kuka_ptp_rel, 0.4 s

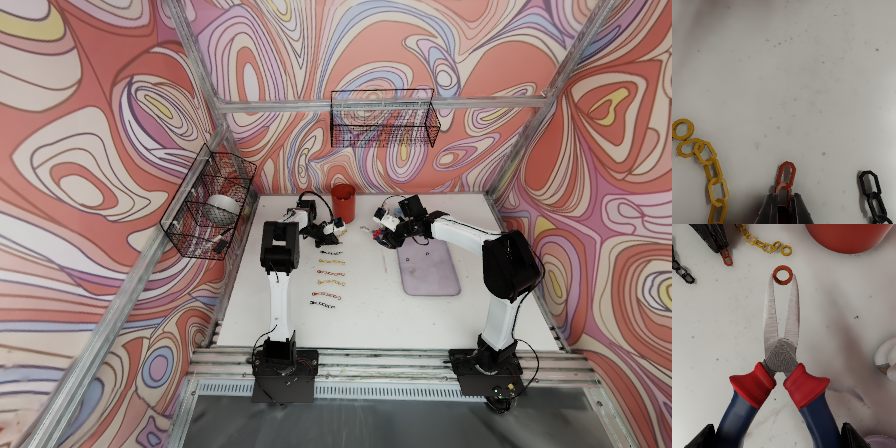R joints 26 111 80 -25 -18 -28, 416 -41 95, 35 51 -79, 86 -51 5, 66. L joints -4 133 96 -44 44 77, 452 150 14, 5 -70 -71, -100 -9 1, 9. Camera -154 115 880, 63 3 -78, 0 -100 -4

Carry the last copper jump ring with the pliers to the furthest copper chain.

R: PTP_REL {A1 1.31, A2 7.82, A3 7.61, A4 -1.61, A5 -2.92, A6 -5.23}
R: GRIP(59.7)
L: GRIP(5.3)
